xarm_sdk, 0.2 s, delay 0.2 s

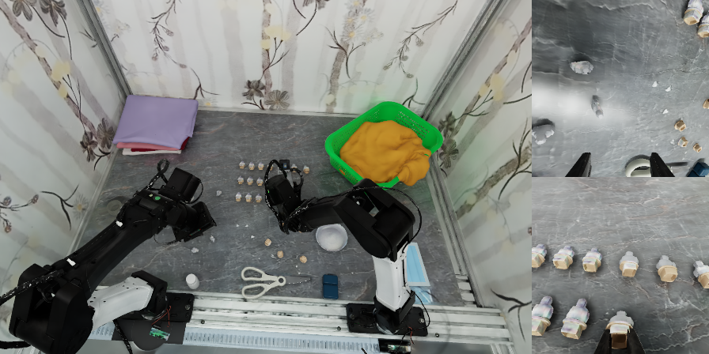R 394 -21 31, 84 9 -53, 11 -99 1, 13. L 195 187 91, 20 -33 -92, 42 -82 39, 39. Camera -155 18 877, 56 1 -83, 5 -100 2
right.set_servo_cartesian([394.4, -21.0, 31.1, 178.6, -57.7, 7.7])
right.set_gripper_position(115)
left.set_servo_cartesian([194.9, 187.3, 91.0, 157.0, -1.7, 27.6])
left.set_gripper_position(347)

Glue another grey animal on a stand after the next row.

right.set_servo_cartesian([400.3, -22.6, 30.7, 179.3, -59.0, 5.1])
right.set_gripper_position(63)
left.set_servo_cartesian([198.0, 205.5, 77.8, 160.2, -10.4, 24.8])
left.set_gripper_position(351)
